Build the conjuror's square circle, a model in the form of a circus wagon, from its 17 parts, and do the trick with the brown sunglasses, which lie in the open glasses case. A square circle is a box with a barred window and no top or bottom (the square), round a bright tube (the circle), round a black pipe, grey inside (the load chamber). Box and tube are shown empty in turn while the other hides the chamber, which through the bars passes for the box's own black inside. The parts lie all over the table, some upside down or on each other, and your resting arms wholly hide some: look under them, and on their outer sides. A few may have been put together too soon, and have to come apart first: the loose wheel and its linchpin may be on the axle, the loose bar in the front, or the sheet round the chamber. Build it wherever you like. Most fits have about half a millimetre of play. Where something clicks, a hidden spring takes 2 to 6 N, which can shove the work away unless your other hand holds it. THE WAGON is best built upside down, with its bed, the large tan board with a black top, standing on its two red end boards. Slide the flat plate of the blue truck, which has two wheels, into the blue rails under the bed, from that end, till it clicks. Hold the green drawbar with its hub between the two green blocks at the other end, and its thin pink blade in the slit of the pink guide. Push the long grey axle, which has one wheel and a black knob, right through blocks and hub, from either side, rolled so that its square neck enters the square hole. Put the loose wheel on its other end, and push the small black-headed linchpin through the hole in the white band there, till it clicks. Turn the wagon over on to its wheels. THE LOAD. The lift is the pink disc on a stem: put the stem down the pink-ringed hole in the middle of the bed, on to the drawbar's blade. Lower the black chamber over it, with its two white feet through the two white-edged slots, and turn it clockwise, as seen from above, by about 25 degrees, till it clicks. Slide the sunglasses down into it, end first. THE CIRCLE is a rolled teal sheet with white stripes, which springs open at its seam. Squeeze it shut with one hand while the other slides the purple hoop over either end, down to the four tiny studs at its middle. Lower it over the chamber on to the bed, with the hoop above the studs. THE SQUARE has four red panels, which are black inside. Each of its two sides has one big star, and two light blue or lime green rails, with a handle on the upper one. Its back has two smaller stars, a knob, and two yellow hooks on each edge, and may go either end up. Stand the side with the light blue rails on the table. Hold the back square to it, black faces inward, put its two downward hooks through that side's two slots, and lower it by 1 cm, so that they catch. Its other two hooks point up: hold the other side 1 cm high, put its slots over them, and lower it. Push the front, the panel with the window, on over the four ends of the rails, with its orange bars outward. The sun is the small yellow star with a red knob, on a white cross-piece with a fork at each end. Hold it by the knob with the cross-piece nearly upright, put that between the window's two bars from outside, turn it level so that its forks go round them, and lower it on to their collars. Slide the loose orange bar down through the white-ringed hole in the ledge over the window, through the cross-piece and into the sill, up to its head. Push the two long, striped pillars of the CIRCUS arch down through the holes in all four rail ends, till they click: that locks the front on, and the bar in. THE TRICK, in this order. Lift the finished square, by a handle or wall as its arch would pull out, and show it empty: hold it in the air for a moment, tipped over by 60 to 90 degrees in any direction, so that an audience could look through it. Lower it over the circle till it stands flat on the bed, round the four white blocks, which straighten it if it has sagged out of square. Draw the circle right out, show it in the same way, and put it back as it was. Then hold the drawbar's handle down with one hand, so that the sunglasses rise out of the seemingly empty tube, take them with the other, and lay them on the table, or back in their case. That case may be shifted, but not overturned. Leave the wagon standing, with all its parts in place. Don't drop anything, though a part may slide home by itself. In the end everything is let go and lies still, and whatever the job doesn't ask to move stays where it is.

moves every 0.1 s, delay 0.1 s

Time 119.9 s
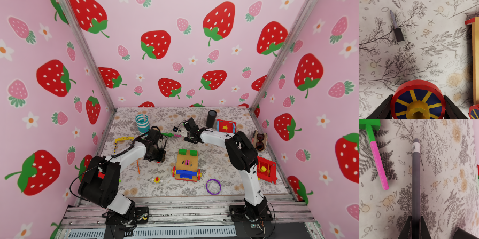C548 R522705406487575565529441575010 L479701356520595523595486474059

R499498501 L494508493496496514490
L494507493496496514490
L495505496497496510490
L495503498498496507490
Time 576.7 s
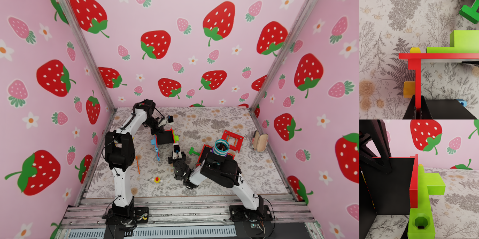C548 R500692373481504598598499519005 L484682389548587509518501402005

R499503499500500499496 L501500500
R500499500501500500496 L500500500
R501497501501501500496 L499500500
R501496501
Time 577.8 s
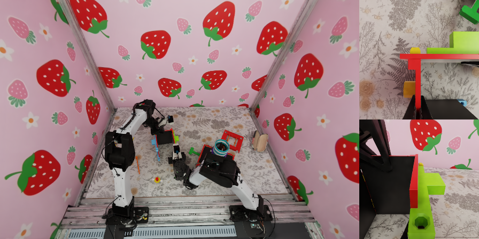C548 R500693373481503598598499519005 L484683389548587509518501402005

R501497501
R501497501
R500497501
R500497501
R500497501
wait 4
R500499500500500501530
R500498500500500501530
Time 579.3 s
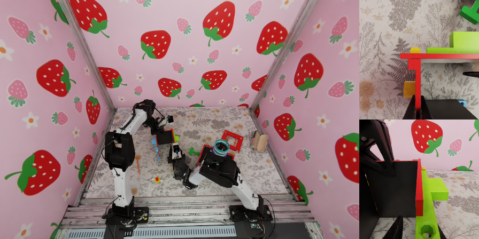C548 R499691374481501598598500519033 L485683389548587510518501402005

R504504500
R504504500
R504504500
R503504500
R502502500
R501502501
R501501501
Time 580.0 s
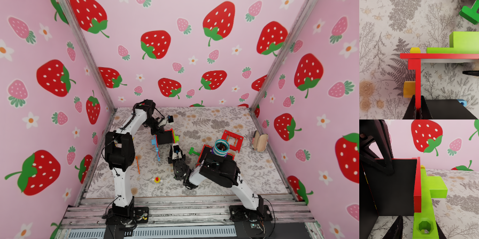C548 R499692373481502598598500519033 L485683389548587510518501402005

hold
hold
R501500501500501500530
R501500501500501500530
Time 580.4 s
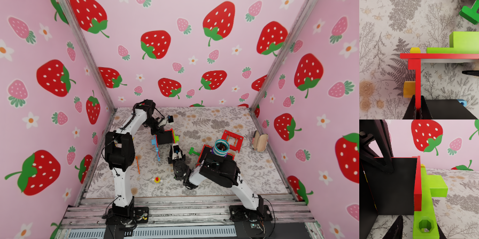C548 R499692373481503598598499519040 L485683389548587510518501402005

R501499501500501500516
hold
hold
hold
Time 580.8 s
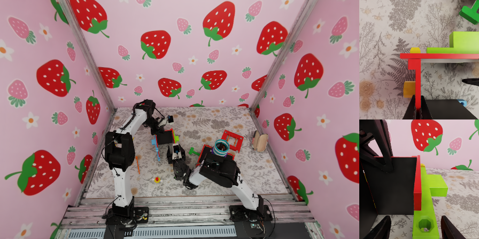C548 R499692373481503598598499519063 L485683389548587510518501402005

R500499495
R500498490500499501500
R501499486
R501498482
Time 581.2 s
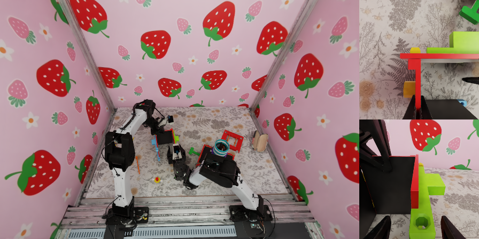C548 R500693372481504598598498519063 L485683389548587510518501402005

R500497483
R501495486
R501495488
R502495489
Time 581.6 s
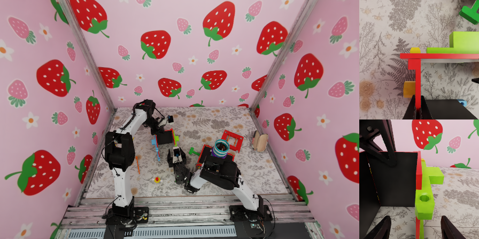C548 R500693368481504598598498519063 L485683389548587510518501402005

R501495488
R501496489
R500496492
R500495495
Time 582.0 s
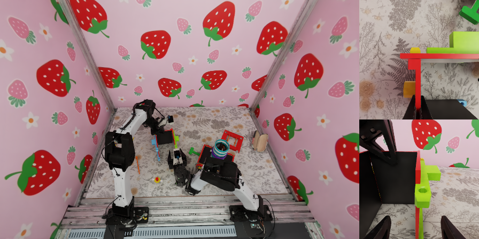C548 R501693366481504598598498519063 L485683389548587510518501402005

R500496496
R499496496
R499497497
R499498498
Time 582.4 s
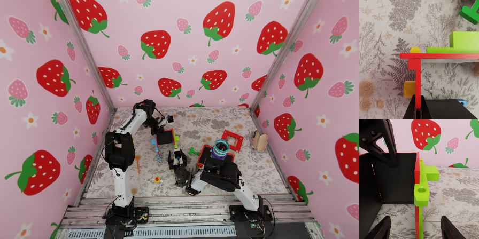C548 R501692365481503598598499519063 L485683389548587510518501402005

hold
hold
hold
hold
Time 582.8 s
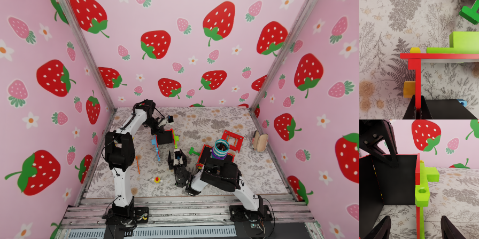C548 R501692365481502598598500519063 L485683389548587510518501402005

R500477500
R501453500
R501434500
R500430500
R503441503497499494500
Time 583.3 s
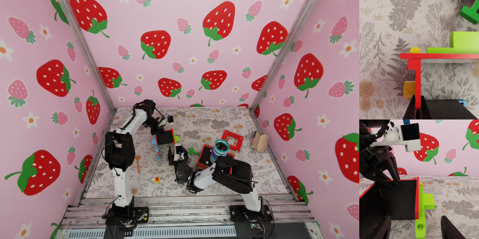C548 R502674364481499598598505519063 L485683389548587510518501402005

R505449506494499490500
R517458512489496485495
R529464518485493482494
R537485523482491480494
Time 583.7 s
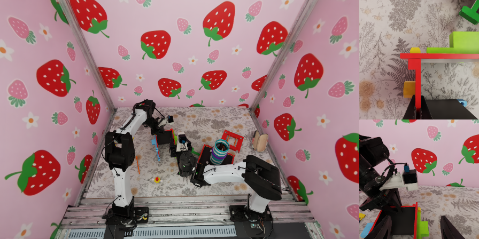C548 R508649366479504598598504521059 L485683389548587510518501402005

R536504523480489479500
R522521515481489480500
R520527513480487480500
R523523513480486481500
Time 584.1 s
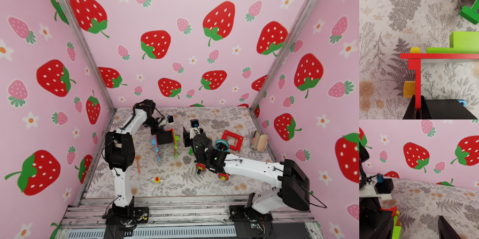C548 R520645372476519595597495525056 L485683389548587510518501402005

R522514511484488486500
R526506511484489487492
R526506510483487486492
R522507509485488487500
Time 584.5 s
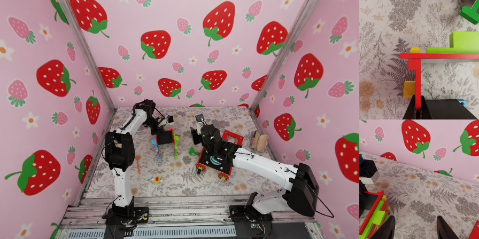C548 R529649377472537589593488534051 L485683389548587510518501402005

R528508510484488487500
R529509508483486486500
R523507507485487488500
R526507509484487487492
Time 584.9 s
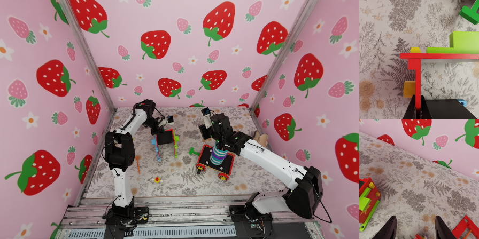C548 R541648382471551581589484542049 L485683389548587510518501402005

R527513509482485486492
R522516507483486487500
R528517507482487487500
R528517506480485486500
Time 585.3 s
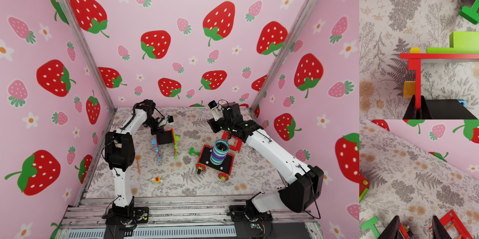C548 R552648387472565571584480551041 L485683389548587510518501402005

R523514506483486489500
R529515506482487488500
R531518503480486488500
R526515504482487490500
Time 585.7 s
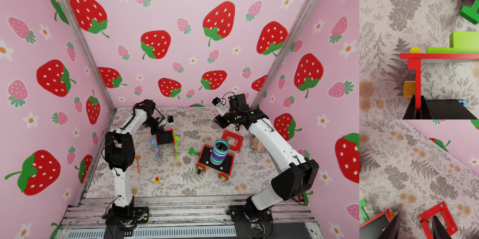C548 R561648391474575561578479559041 L485683389548587510518501402005

R530520504481487489500
R531526501479486489500
R527524501480487490500
R530532500480489491500
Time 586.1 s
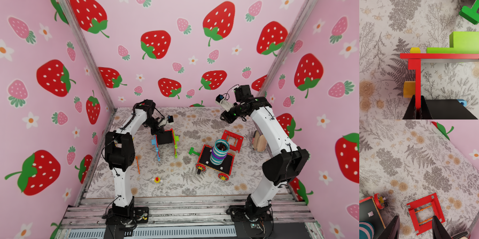C548 R571650396479585549571479567041 L485683389548587510518501402005

R529537498480488491500
R530538500480489491500
R528543502482490492500
R526546500483490493500
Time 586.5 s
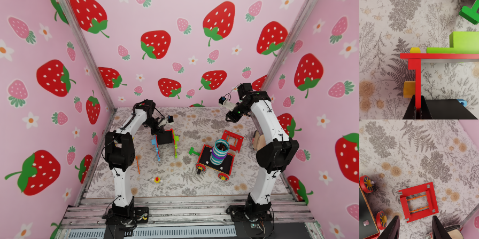C548 R582659400485593533564483575041 L485683389548587510518501402005

R525549499484491493500
R519538498487493495500
R519540500488494495500
R520542501488494495500
